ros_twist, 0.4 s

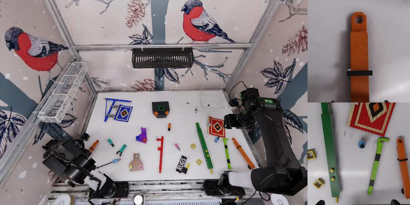R 239 -337 246, 22 0 -98, -1 -100 0, 61. L 197 473 39, 42 -17 -89, -37 -93 1, 40. Camera -126 65 876, 65 -1 -76, -2 -100 -1

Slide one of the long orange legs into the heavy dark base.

right_twist: {linear: {x: 0.000, y: 0.000, z: 0.000}, angular: {x: 0.00, y: 0.00, z: 0.00}}
right_gripper: {position: 0.060}
left_twist: {linear: {x: 0.012, y: -0.004, z: -0.024}, angular: {x: 0.00, y: 0.00, z: 0.01}}
left_gripper: {position: 0.040}
